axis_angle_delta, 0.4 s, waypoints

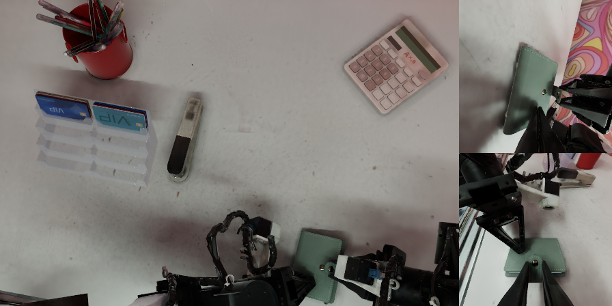R 181 -166 57, 6 80 -59, 100 -9 -2, 20. L 154 -123 35, 31 -77 -55, 20 -51 83, 0. Camera 158 -5 817, 23 6 -97, 18 -98 -1

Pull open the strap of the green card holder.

right position: -0.9 -0.7 -1.4; rotation: -0.30 0.00 0.96 1.3; gripper: 0.0
left position: -0.6 0.9 -1.1; rotation: 0.88 0.36 -0.32 3.3
